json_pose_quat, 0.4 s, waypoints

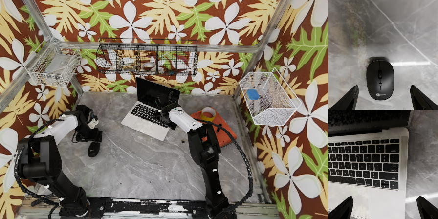R 455 -69 67, 36 8 -93, -39 -89 -23, 94. L 319 332 66, 5 -2 -100, -3 -100 2, 79. Camera -88 -75 888, 61 1 -79, 3 -100 0
{"right": {"position": [0.455, -0.069, 0.067], "rotation": [0.081, -0.958, 0.216, -0.170], "gripper": 0.094}, "left": {"position": [0.319, 0.332, 0.066], "rotation": [0.010, 0.999, -0.017, 0.025], "gripper": 0.079}}

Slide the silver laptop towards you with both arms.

{"left": {"position": [0.362, 0.290, 0.085], "rotation": [0.054, 0.995, -0.052, 0.070], "gripper": 0.094}}
